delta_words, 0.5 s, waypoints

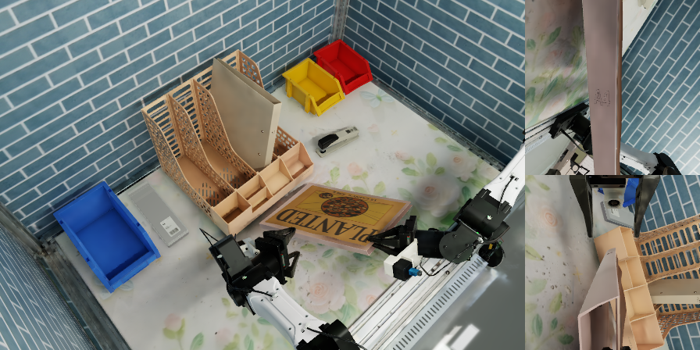R 235 903 418, -90 36 23, -18 -81 56, 2. L 62 954 437, 62 37 69, -16 -80 58, 57. Camera 1124, -1 84 55, 100 1 0

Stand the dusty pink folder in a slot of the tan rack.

R up 1 tipaway 1 close 2 L right 18 down 11 away 27 tipaway 2 ccw 1 tipright 1 close 18
